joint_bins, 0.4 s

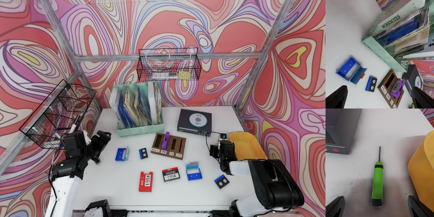R joints 3 90 23 26 14 3, 356 -326 29, 75 -20 -63, -17 -98 10, 86. L joints 12 50 52 -41 14 -46, 280 319 243, 79 -9 -61, 45 -59 67, 89. Camera -89 3 843, 70 3 -71, 1 -100 -3

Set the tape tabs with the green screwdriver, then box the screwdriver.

127 127 127 129 128 128 245 128 128 128 128 128 128 254
